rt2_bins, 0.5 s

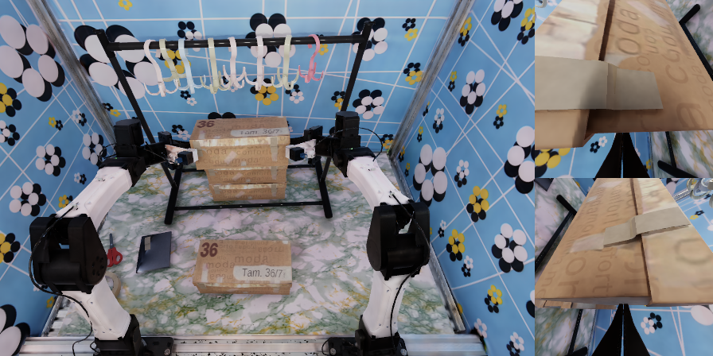R 515 -117 288, 49 83 -27, 46 2 89, 0. L 502 179 287, 60 -74 -29, -46 -2 -89, 0. Camera -118 -51 879, 64 1 -77, 0 -100 -1

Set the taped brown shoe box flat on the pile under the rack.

0 153 130 95 130 92 135 255 154 127 92 129 92 124 255
